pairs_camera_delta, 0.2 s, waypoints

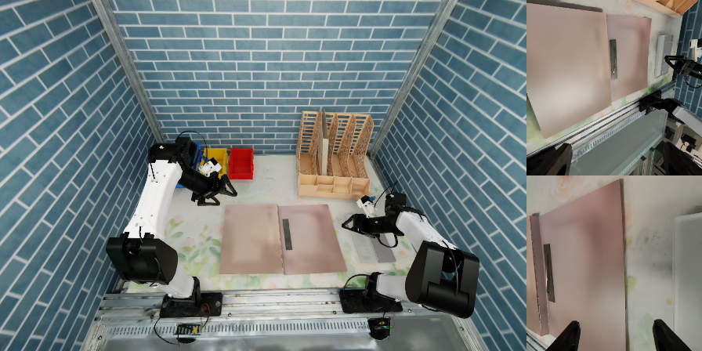R 342 204 849, -51 26 82, 84 35 42, 59. L -123 72 696, 63 47 61, 77 -42 -48, 74. Camera 848, 1 -67 -75

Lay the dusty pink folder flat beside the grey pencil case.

R: position x=+1 y=-8 z=-14 rotation rx=-1.4 ry=+1.9 rz=-1.7 grip=-1 | L: position x=-1 y=+6 z=-6 rotation rx=-3.0 ry=+0.0 rz=+0.7 grip=+1
